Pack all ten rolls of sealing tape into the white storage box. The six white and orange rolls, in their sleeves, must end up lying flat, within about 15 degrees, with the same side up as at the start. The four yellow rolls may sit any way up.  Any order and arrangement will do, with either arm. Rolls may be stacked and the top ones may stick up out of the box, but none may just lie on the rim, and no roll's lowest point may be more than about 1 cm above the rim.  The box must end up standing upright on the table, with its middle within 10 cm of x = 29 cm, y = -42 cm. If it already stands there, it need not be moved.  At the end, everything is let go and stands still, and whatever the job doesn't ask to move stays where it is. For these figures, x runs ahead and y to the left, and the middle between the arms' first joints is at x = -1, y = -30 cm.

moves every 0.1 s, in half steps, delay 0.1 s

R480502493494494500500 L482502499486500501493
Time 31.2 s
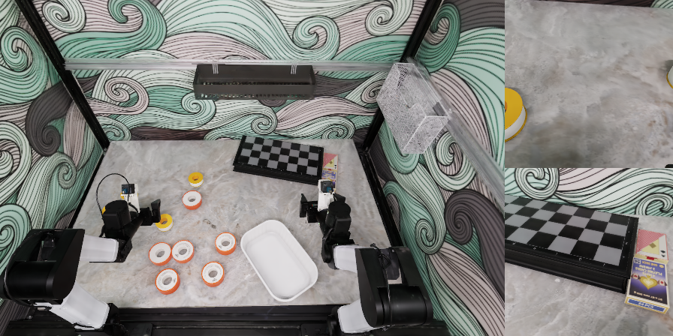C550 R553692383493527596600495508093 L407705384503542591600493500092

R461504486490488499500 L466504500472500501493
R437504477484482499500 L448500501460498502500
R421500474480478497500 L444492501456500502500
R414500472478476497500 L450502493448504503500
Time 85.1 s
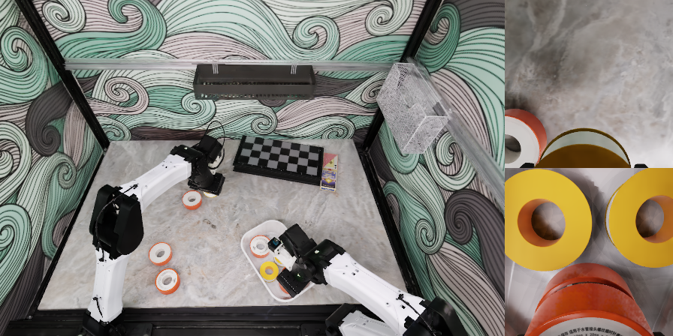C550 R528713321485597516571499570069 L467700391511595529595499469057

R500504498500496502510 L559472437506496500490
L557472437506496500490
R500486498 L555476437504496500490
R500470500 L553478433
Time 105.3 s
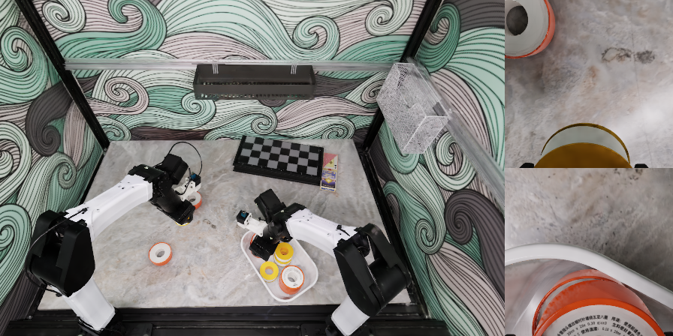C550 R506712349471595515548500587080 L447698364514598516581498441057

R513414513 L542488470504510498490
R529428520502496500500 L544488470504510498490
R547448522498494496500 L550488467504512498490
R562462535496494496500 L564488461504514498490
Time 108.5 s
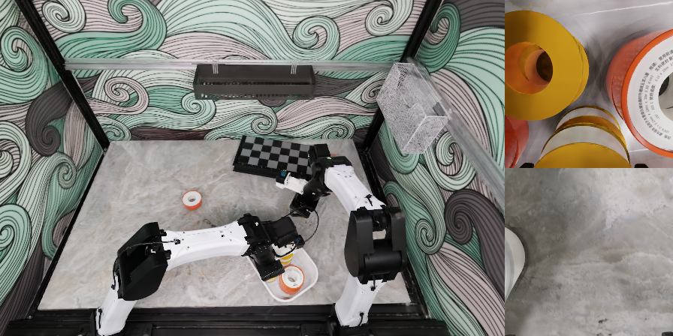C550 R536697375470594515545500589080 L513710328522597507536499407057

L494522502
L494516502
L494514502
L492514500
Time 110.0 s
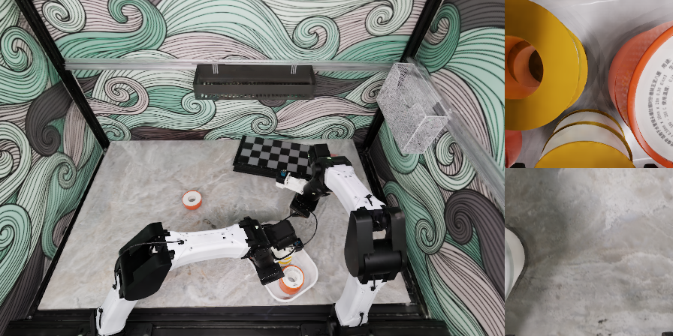C550 R536697375470594515545500589080 L513714328521597507534499406067

R462500508500500504512 L500466500
R441500513502500506507 L492438500500496500500
R425502512502502506500 L486410503500494498500
R438500509500504506500 L486412503500492496500
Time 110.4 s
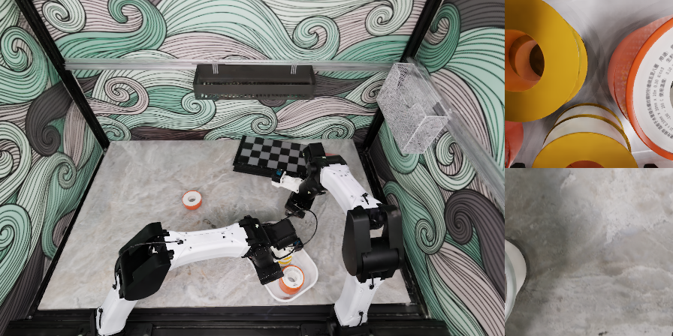C550 R529697377468594516543499590091 L512711328520598506535499406067

R437500513502506508500 L460414506502486494500
R433498518502508508500 L440420509502478494500
R419498518502506508500 L417436514502470494524
R409498519503506510500 L407452517502468496524
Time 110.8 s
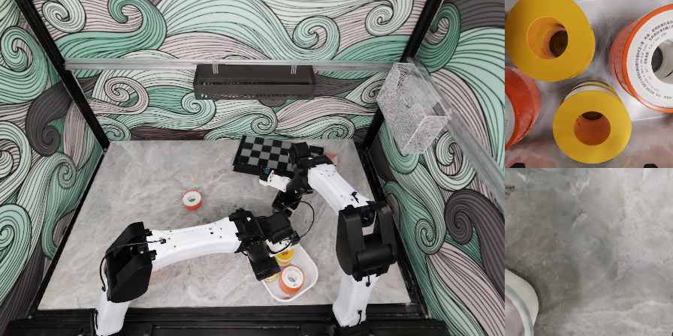C550 R520697378466593517544499590091 L507702328521597508538499408073

R413500519503506510500 L405470517502466496514
R415502521503508510500 L411478519504466494500
R415506521504508508500 L415482521506466492500
R413508523504508508500 L419480522507468490500
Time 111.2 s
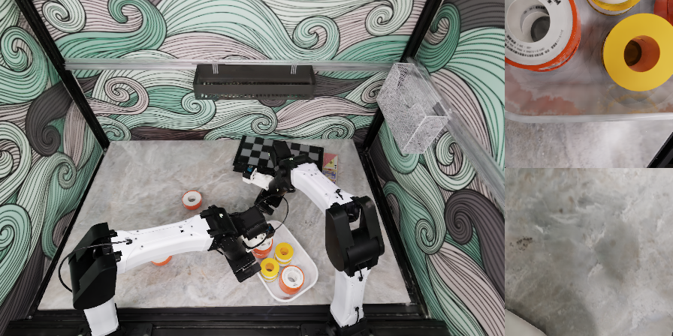C550 R506697380462591518544500590091 L491700329519598510551499414091

R415512523504508508500 L421482524507468490500
R419512524506508508500 L421484524507468490500
R421516526506510508500 L421490524508468492500
R419516526506510508500 L419496522508468492500
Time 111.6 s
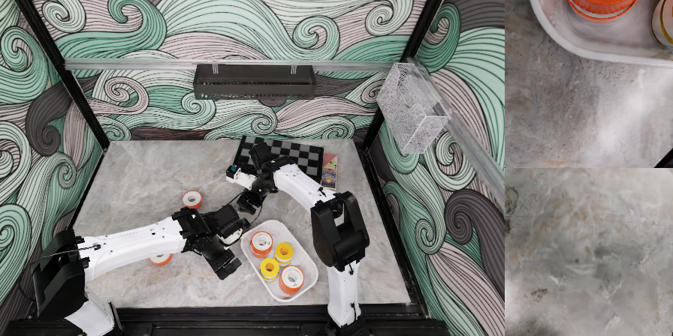C550 R492700382458589519544502590091 L477699331519597514563499422091

R417516528508508508500 L419500522508468492500
R419518528508508506500 L419502522508468492500
R419518528508508506500 L421502524510468491500
R419518530508510506500 L421502524510470491500
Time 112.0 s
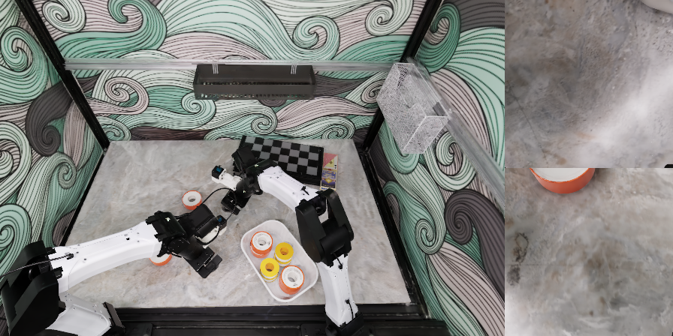C550 R479703385455587520544502590091 L462702332518597518574499433091

R419518528508510506500 L421504522510470493500
R419518528508510506500 L421504522510470493500
R419518528508510508500 L421506520508470496500
R419518528508510508500 L419508520508472496500
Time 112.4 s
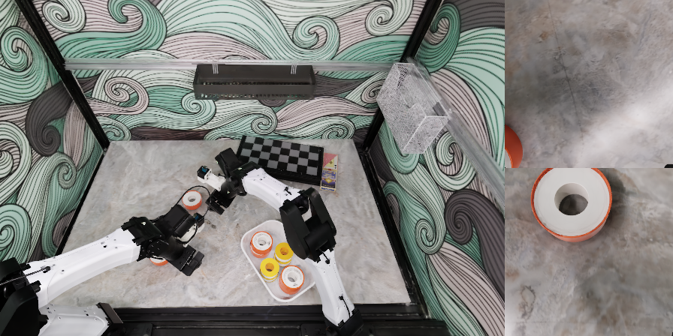C550 R464707388452585523545502589091 L447704335516596524585499447091

R425518526508510506500 L419508520508474496500
R435516523508508506500 L427508518510478495500
R453510519508508504500 L449502515508484496500
R467508516506508502500 L461500514508490496500
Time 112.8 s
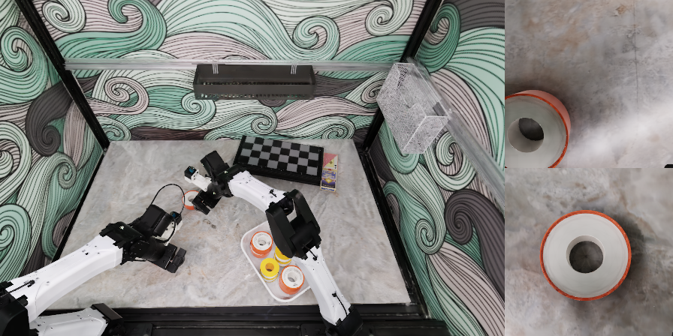C550 R455710390449583524546502589091 L435707336513595527591500459091

R475504517506508502500 L467498514508492496500
R477504517506508502500 L467500512506492498500
R481508511506506500500 L474498507506492496500
R484508509504506500500 L482496507506496496500
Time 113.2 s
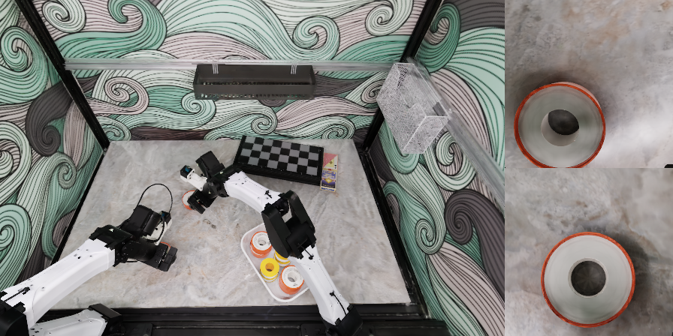C550 R451710391448582526547502588091 L428708338510595530594501465091

R488506507504506500500 L486496507506496496500
R490504509504506500500 L486496507504496496500
R494504508506504500500 L486496509504496496500
R494504508506504498500 L486498507504496496500
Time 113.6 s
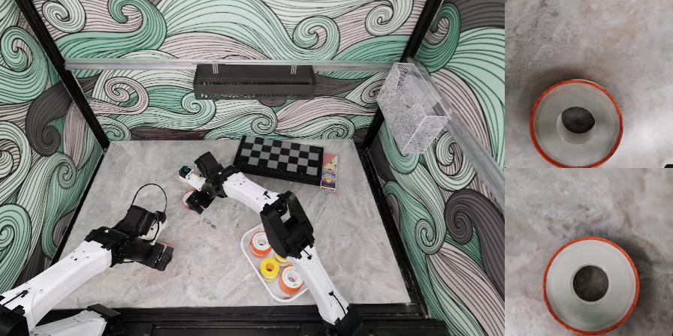C550 R450711391448582526548502588091 L425709338510595531595501468091

R494504506506504498500 L488496507504496496500
R494504504 L494494504504498496500
R496502504 L498492506506498496500
R498502504 L502492504506500496500
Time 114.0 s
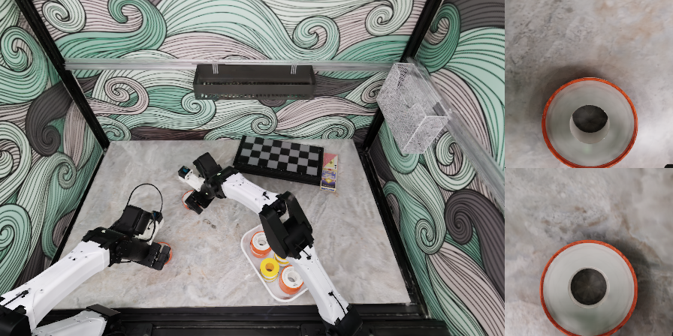C550 R449711392449582528549500587091 L423709338509595531595501469091

R500500504 L502494504
L502494504
L502494504
L502494504
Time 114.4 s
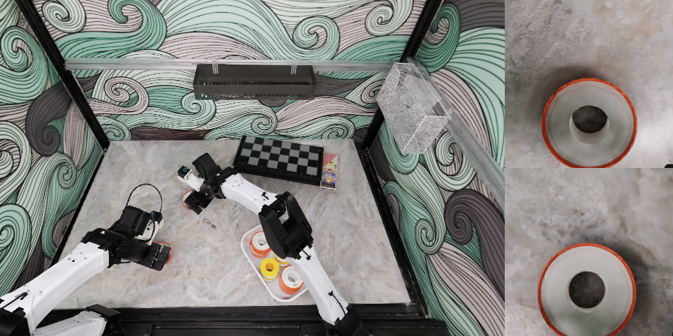C550 R449711392450581529549499587091 L423709338510594532595500469091

L500496504
hold
hold
hold
